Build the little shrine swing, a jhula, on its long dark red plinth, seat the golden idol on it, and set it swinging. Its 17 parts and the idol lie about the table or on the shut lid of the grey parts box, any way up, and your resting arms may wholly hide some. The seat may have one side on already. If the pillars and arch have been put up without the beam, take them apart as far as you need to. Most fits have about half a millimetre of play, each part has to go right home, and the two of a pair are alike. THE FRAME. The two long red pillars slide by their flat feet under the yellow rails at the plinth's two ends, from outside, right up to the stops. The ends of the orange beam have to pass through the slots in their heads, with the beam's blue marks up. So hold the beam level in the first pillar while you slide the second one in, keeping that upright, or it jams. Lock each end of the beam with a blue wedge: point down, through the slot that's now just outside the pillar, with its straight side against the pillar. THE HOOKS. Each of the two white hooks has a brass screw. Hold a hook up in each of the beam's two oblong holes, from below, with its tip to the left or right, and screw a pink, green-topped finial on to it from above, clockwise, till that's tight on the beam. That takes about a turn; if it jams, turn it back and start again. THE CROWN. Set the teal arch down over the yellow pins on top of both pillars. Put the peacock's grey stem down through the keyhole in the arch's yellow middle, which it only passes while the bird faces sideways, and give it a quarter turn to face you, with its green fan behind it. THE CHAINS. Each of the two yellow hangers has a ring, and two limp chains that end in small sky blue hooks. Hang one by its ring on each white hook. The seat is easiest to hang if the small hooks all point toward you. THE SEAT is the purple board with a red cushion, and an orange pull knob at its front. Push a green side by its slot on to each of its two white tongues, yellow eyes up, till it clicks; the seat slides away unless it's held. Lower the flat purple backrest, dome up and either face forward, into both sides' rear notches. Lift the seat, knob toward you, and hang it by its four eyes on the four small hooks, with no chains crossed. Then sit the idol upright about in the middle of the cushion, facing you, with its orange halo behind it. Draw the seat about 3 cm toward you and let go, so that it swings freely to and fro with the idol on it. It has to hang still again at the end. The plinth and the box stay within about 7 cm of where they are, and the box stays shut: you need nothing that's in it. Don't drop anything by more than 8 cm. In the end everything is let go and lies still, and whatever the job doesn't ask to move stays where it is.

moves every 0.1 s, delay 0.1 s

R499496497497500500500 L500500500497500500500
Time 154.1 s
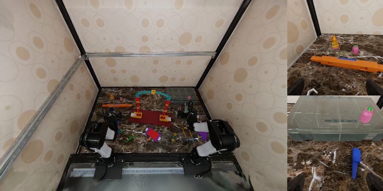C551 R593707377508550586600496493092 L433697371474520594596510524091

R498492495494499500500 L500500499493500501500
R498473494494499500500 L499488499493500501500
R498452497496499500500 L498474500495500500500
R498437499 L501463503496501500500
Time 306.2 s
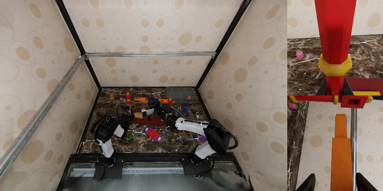C551 R509659371442505581494400501059 L472698376515518597599499484018

R497493501501499503500
R497492501501499503500
R497493500501499503500
R498494499
R499497499
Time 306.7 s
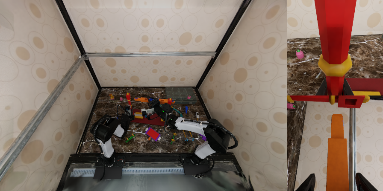C551 R508658371441503581495400500059 L472698376515518597599499484018

hold
hold
hold
hold
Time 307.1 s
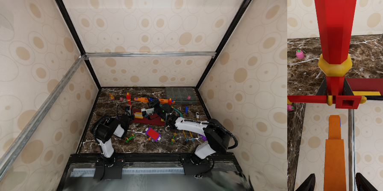C551 R508657371441502581497400500059 L472698376515518597599499484018

R500500499
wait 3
R500499500500500499460
R500500500500500499460
R501500500500500499472
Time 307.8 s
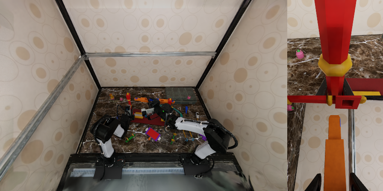C551 R508657371441502581497400500026 L472698376515518597599499484018

R500500500500500499488
R500500500500500499488
R500500499500500499488
hold
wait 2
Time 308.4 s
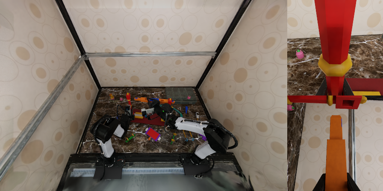C551 R508658371441503581496400501026 L472698376515518597599499484018

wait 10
L501499501502500501490
L501499501503500501490
L502502502503501501490
L503506501503501502490
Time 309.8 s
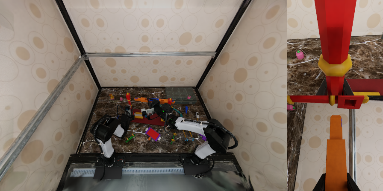C551 R508658371441503580496400501026 L473697377516516597599499484018

L503510501
L503510500501501502490
L503508500500501502490
L503506500
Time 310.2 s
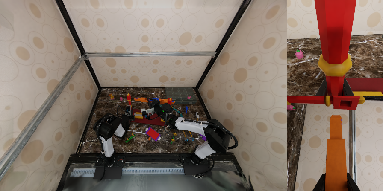C551 R508658371441503580496400501026 L473700377516516597599501484018

L503505500
L502505500
L502505500500500500490
L502505500
L502504500
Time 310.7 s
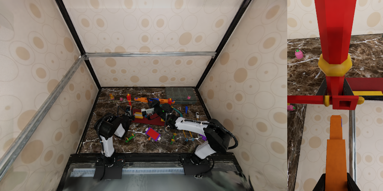C551 R508658371441503580496400501026 L473701377516517597599501484018

hold
hold
hold
L501501500
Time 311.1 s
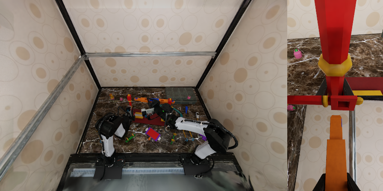C551 R508658371441503580496400501026 L473701377516516597599501483018

L502501500
L504501500
L505501500
L507501500
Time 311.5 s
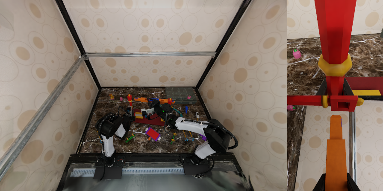C551 R508658371441503580496400501026 L475701376517516597599501483018

L508501501
L508501501
L508500502
L510500502
